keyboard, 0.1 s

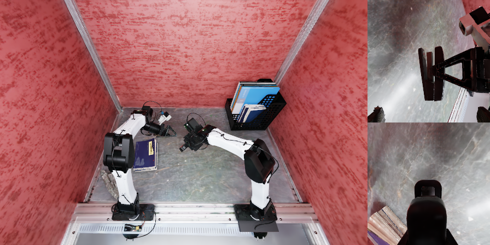R 33 775 464, -31 90 30, 65 43 -63, 27. L -66 720 488, 83 56 -4, 49 -75 -45, 89. Camera 883, 1 78 63, 100 -1 0

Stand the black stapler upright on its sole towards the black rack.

R> d2 f7 w1 k2 l2 x11 L> a18 f3 w20 i1 q2 j3
